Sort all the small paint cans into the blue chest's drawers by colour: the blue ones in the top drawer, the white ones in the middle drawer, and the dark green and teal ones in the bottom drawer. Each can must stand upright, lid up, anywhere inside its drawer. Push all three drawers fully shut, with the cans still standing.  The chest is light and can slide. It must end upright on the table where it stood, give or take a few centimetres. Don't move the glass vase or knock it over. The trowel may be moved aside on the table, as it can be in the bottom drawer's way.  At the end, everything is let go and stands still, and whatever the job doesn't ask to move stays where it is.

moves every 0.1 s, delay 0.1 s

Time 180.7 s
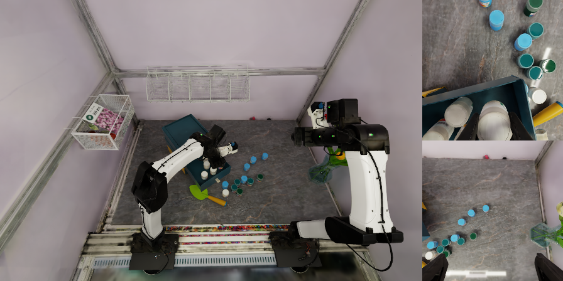C551 R595628359498577564600499504089 L519687363539591514536499407032

L502496503
L501497503
L500497503
L500498502
hold
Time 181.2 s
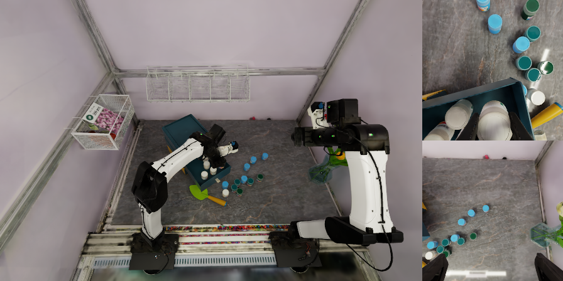C551 R595628359498577564600499504089 L520686364540591514536499407032

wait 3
L501504502501499500500
L502508504502500499500
L502514504
L500522502
L498527499
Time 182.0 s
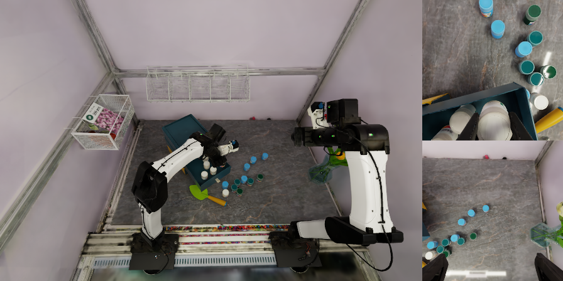C551 R595628359498577564600499504089 L521687365542589517536501407032

L498528499
L498526498
L497523498499499501500
L497517497
L497511497499499501500
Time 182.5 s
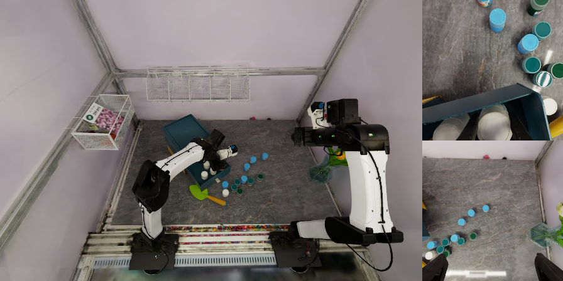C551 R595628359498577564600499504089 L520695365541590516536500407032

L497508497
L496508497
L496508496
L496508496
L496506496
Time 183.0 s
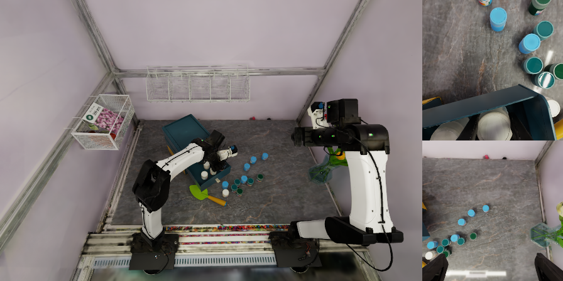C551 R595628359498577564600499504089 L520697365541590515536500407032

L498502498
L499500500500500501514
L499499500500500501511
L499499500500500501507
hold
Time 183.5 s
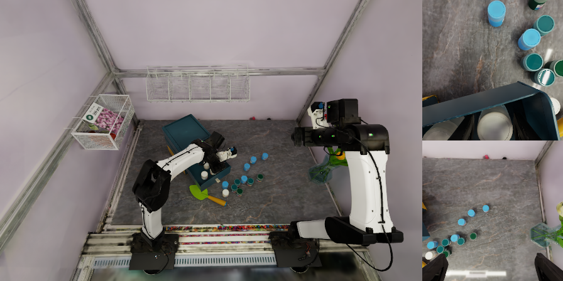C551 R595628359498577564600499504089 L520698364540590515536499407043

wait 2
L494494498
L490490495500501500500
L478478491
L468466487
L467463485500500499500
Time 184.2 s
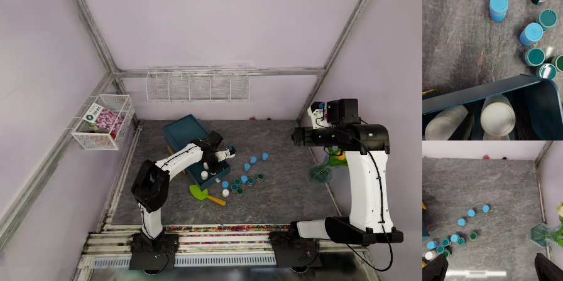C551 R595628359498577564600499504089 L516696364539591515537499407043

L471468483499498499500
L480475484498490497500
L485476486498482495500
L488470488502471492500
L490464492506462490500
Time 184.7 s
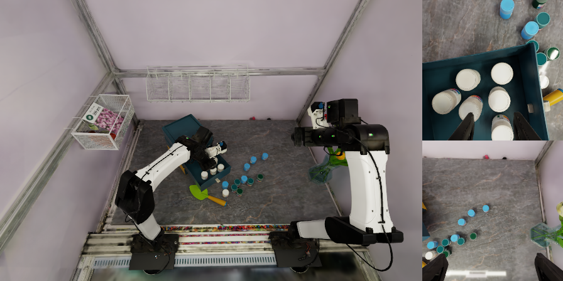C551 R595628359498577564600499504089 L506684361539590521547500412043

L504471486512456487500
L521480478516453485500
L535500466516452484500
L541512464517451484500
L537524469517448485500
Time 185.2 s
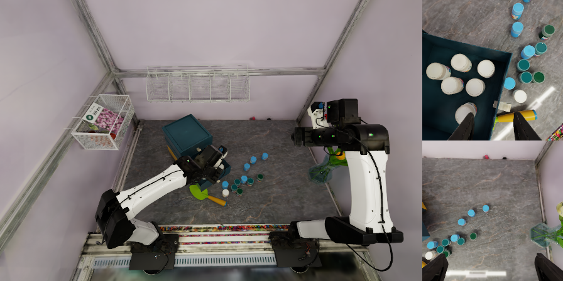C551 R595628359498577564600499504089 L513679346533582547580502440043

L531532475518445486500
L515541493516444489500
L501544506515446491500
L494532517514454492500
L491523521513461494500
